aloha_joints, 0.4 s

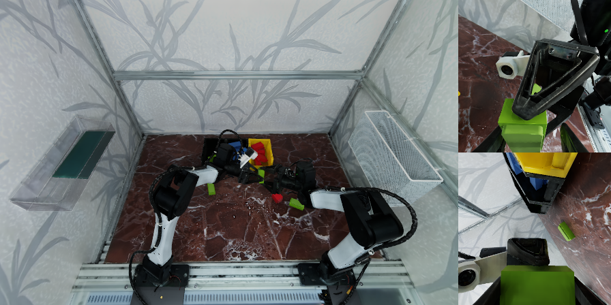R joints 14 95 36 36 -45 100, 357 -95 141, 46 85 -27, -51 0 -86, 63. L joints -29 123 77 15 66 -2, 355 -78 142, -16 -96 -22, -86 3 51, 53. Camera -122 55 884, 64 0 -77, -1 -100 0
[-0.512, 2.140, 1.339, 0.270, 1.146, -0.040, 0.59, 0.252, 1.653, 0.627, 0.636, -0.792, 1.739, 0.70]

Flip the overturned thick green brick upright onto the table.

[-0.512, 2.146, 1.335, 0.308, 1.122, -0.062, 0.60, 0.252, 1.653, 0.627, 0.636, -0.792, 1.739, 0.24]
